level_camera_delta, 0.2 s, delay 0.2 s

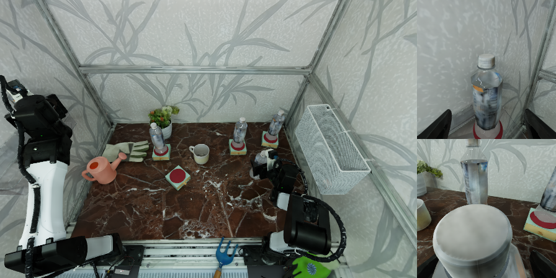R 260 757 494, -31 22 92, 95 0 32, 94. L -551 386 447, -79 1 61, 61 1 79, 84. Camera 896, 1 77 63, 100 -1 0

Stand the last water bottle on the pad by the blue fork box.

R495504498501499500501 L500500500500500500501
